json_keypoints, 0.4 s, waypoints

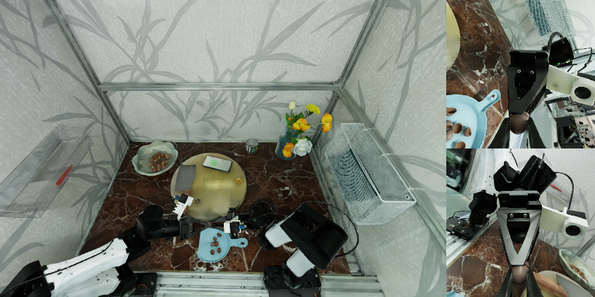R 152 -15 183, -4 100 5, 87 2 48, 16. L 147 11 188, 13 -97 -22, -47 -26 84, 18. Camera -112 -62 888, 67 -1 -75, -3 -100 -2
{"right": {"points": [157.4, -134.4, 177.3, 136.7, -14.9, 174.1, 167.8, -14.3, 191.4]}, "left": {"points": [131.1, 127.2, 214.9, 137.7, 6.4, 204.1, 155.6, 16.2, 172.1]}}

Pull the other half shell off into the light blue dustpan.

{"right": {"points": [155.5, -133.8, 177.6, 139.0, -14.3, 176.6, 161.2, -13.8, 188.8]}, "left": {"points": [127.8, 141.1, 218.1, 136.7, 21.4, 204.3, 150.4, 28.7, 179.9]}}
